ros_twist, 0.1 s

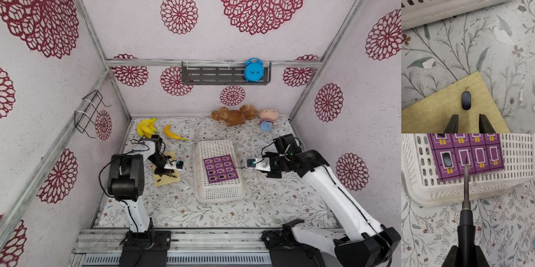R 246 -187 209, 37 33 -87, 93 -4 38, 15. L 303 230 42, -11 -41 -91, -98 22 1, 21. Camera -126 81 886, 64 -1 -77, -1 -100 1

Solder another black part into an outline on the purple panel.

right_twist: {linear: {x: 0.000, y: 0.000, z: 0.000}, angular: {x: 0.00, y: 0.00, z: 0.00}}
right_gripper: {position: 0.000}
left_twist: {linear: {x: -0.001, y: -0.027, z: -0.042}, angular: {x: 0.02, y: 0.00, z: -0.09}}
left_gripper: {position: 0.021}
